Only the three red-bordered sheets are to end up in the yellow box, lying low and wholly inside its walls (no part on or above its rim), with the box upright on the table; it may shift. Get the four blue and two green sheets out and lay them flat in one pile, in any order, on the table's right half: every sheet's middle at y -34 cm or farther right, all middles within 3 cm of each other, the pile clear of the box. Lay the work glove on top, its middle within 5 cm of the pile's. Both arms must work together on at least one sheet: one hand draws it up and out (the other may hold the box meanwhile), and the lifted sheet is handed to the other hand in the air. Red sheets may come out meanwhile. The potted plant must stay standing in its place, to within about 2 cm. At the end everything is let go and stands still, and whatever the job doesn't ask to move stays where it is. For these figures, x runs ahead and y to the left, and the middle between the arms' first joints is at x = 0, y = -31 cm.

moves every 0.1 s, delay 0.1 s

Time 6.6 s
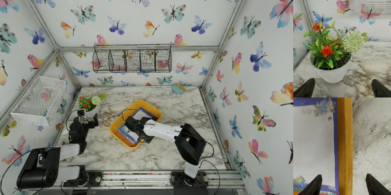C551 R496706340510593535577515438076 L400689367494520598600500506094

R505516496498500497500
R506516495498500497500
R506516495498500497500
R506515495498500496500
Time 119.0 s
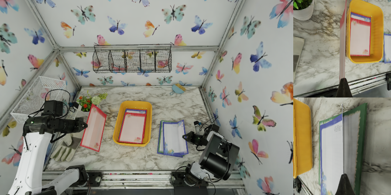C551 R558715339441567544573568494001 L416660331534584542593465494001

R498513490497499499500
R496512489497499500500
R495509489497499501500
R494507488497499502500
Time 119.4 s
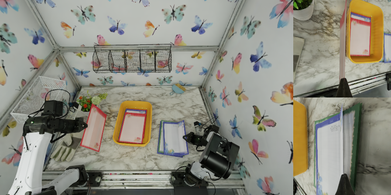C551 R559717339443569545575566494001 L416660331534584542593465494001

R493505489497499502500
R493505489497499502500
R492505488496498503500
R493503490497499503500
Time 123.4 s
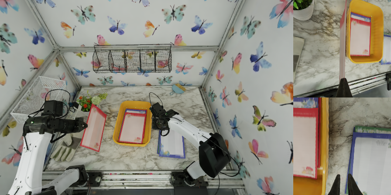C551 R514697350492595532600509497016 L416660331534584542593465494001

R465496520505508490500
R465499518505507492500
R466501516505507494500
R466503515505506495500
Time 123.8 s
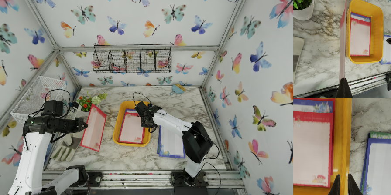C551 R500698354501595532600501495016 L416660331534584542593465494001

R464505514505506495500
R463507514505505495500
R463508513504505496500
R467513512504505496500
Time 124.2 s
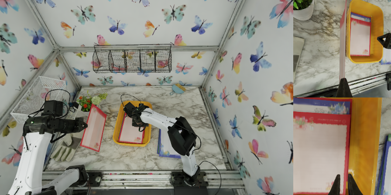C551 R487703358505595532600497495016 L416660331534584542593465494001

R470518512504505496500
R477518509505504496500
R487521507505504497500
R495519506505504498500
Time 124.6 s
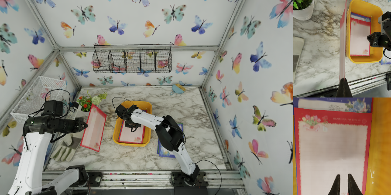C551 R477710360508595531600494494016 L416660331534584542593465494001

R498517508506504499500
R499518508505503499500
R500514507505503499500
R499511507505503499500
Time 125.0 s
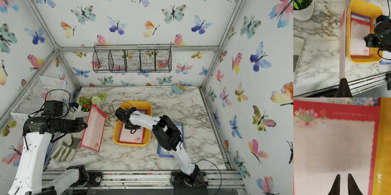C551 R477716360509595531600493493016 L416660331534584542593465494001

R500509507505503499500
R500510507505503499500
R501512505504503498500
R501510505504503498500
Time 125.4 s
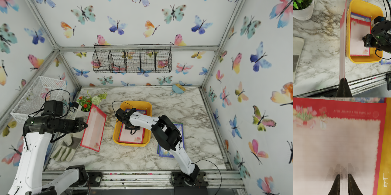C551 R476719360508594532600494493016 L416660331534584542593465494001

R501510506505503499500
R502509505505503499500
R502508505505503499500
R501506505504503498500
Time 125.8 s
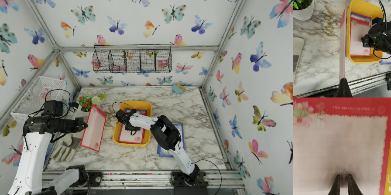C551 R476721360508594533600494493016 L416660331534584542593465494001

R502506503503502498500
R502506503503502498500
R502506503503502498500
R503506502503502498500
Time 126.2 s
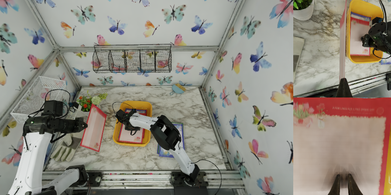C551 R476721361508594533600494492016 L416660331534584542593465494001

R503506502502502498500
R503506501502502498500
R503506500
R503506499
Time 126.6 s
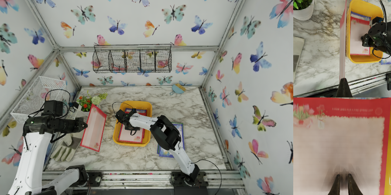C551 R476721362508593536599495491016 L416660331534584542593465494001

R503506499
R503505499
R503506498
R502505497
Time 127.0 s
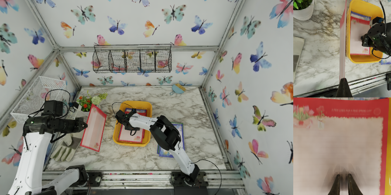C551 R476721362509592537599494490016 L416660331534584542593465494001

R500504497498500499540
R499504497498500499540
R497504497497500500540
R493505496496499501536
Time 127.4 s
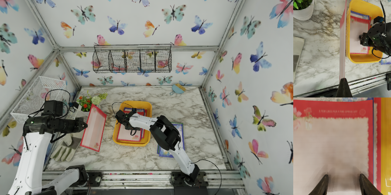C551 R477721363512591540599492489059 L416660331534584542593465494001

R491505495495498501526
R490507494495498502509
R491507493495498504500
R493507492495498506500
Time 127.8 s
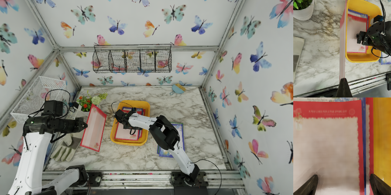C551 R476720364512591540599492488089 L416660331534584542593465494001

R493507491495497508500
R494507491495497510500
R493506491495497511500
R491505490494496512500
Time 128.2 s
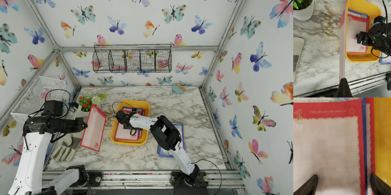C551 R476721364508590542599497487090 L416660331534584542593465494001

R491504490494496510500
R491503490494496507500
R492502490494496505500
R494502491494496504500
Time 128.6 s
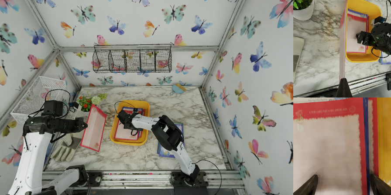C551 R476722364502591542599504486090 L416660331534584542593465494001

R495502491494496503500
R496501490494496503500
R496501490494496502500
R496501490494496502500
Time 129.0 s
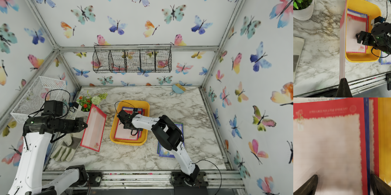C551 R475722364501591542599505486090 L416660331534584542593465494001

R496501490494496502500
R496501491495496502500
R496501490495496502500
R496501490494496502500
R497501490494496502500
R498500493494496497500
R498498495494496493500
R500497498494496489500
R501497500494496487500
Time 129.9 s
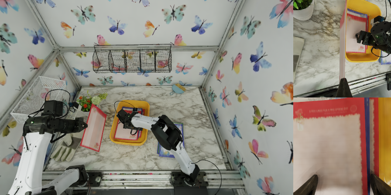C551 R474722365503592540599503487090 L416660331534584542593465494001

R500498498496497489500
R498499497497497491500
R499500495498497494500
R497500495498498496500
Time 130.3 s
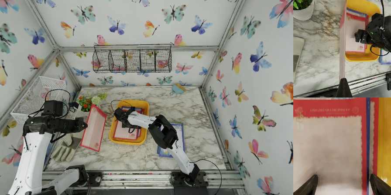C551 R473721366509593537599496488090 L416660331534584542593465494001

R494501496498498497500
R493501496498498497500
R493502496499498501500
R495504495499498505500
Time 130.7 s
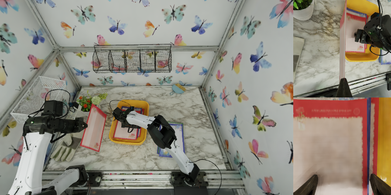C551 R472720366511592537599493488090 L416660331534584542593465494001

R496505495499498508500
R496505495499498509500
R496505495498498510500
R495505494497498511500
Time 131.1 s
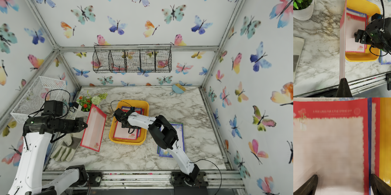C551 R472721366506592540599498488090 L416660331534584542593465494001

R495504494497497508500
R495503494496497505500
R496502494496497503500
R497501495496497502500
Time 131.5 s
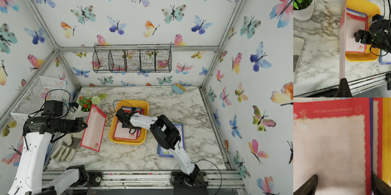C551 R472722366501592540599505488090 L416660331534584542593465494001

R498501494497497502500
R498501494497497501500
R498501494497497501500
R498501495496497501500
